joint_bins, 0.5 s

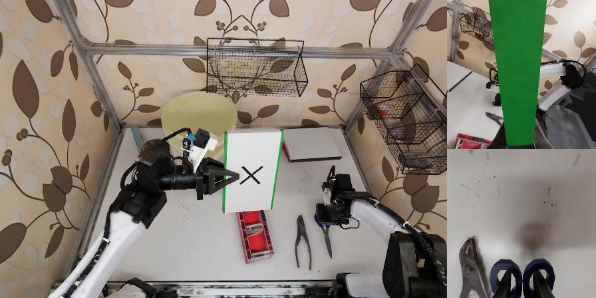R joints -3 81 42 -39 0 2, 254 -319 47, 19 -1 -98, -9 -100 0, 22. L joints -26 66 68 -10 59 -17, 221 38 421, 8 -99 -7, -90 -10 42, 16. Camera -91 80 921, 61 -3 -79, -3 -100 2

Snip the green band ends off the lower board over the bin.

128 133 123 137 128 127 48 127 120 122 124 135 130 0
